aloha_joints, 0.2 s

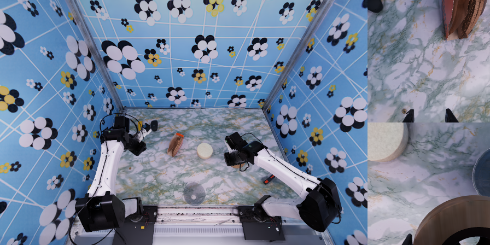R joints 32 75 55 -54 6 18, 240 -180 124, 29 6 -96, 20 -98 0, 32. L joints 7 73 70 -68 17 39, 273 287 206, 34 -24 -91, -58 -81 0, 30. Camera -113 70 895, 62 0 -78, 0 -100 0
[0.115, 1.273, 1.228, -1.179, 0.288, 0.685, 0.32, 0.558, 1.304, 0.960, -0.944, 0.102, 0.322, 0.34]

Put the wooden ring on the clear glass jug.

[0.115, 1.273, 1.228, -1.179, 0.288, 0.685, 0.32, 0.330, 1.312, 1.085, -1.079, 0.024, 0.063, 0.17]
